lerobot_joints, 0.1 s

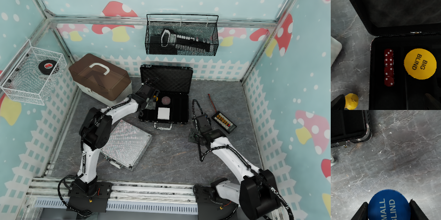R joints 24 72 44 -38 5 33, 266 -210 93, 42 7 -90, -15 -98 -15, 48. L joints -31 125 95 -28 -22 -19, 493 88 67, 61 7 -79, -4 -99 -12, 92. Camera -108 -49 945, 53 1 -85, 4 -100 2
{"right_j1.pos": 23.9, "right_j2.pos": 71.6, "right_j3.pos": 44.1, "right_j4.pos": -37.6, "right_j5.pos": 5.0, "right_j6.pos": 32.5, "right_grip.pos": 49, "left_j1.pos": -31.1, "left_j2.pos": 125.1, "left_j3.pos": 94.8, "left_j4.pos": -27.6, "left_j5.pos": -21.6, "left_j6.pos": -19.2, "left_grip.pos": 94}

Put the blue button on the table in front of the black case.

{"right_j1.pos": 27.1, "right_j2.pos": 60.1, "right_j3.pos": 37.7, "right_j4.pos": -35.5, "right_j5.pos": 7.7, "right_j6.pos": 21.1, "right_grip.pos": 44, "left_j1.pos": -31.1, "left_j2.pos": 125.1, "left_j3.pos": 94.3, "left_j4.pos": -27.6, "left_j5.pos": -21.8, "left_j6.pos": -19.2, "left_grip.pos": 94}
